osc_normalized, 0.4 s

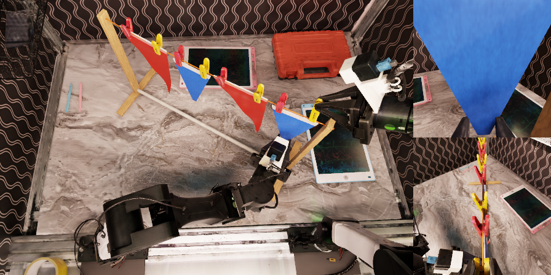R 231 -196 409, 45 74 -50, 84 -55 -6, 14. L 239 -175 195, 84 -54 0, -54 -84 10, 26. Camera -7 29 866, 37 -1 -93, -4 -100 -1

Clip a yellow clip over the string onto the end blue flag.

[-0.001, -0.002, 0.004, -0.005, -0.001, -0.001, 1.00, 0.000, 0.000, 0.000, 0.000, 0.000, 0.000, 0.56]
